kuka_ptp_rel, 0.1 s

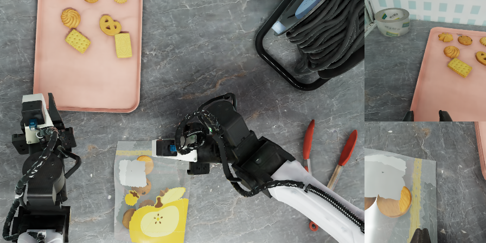R joints 41 117 71 -11 -32 -39, 299 72 34, 0 70 -72, 100 -1 0, 2. L joints -3 90 21 47 -10 -4, 389 314 86, 92 13 -36, 14 -99 0, 24. Camera 293 209 854, 8 -21 -98, -1 -98 20

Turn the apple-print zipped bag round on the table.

R: PTP_REL {A1 0.81, A2 -2.08, A3 -3.35, A4 2.70, A5 3.03, A6 4.03}
R: GRIP(0.0)
L: PTP_REL {A1 -0.34, A2 -3.00, A3 -0.57, A4 -3.63, A5 0.43, A6 0.20}
L: GRIP(22.6)
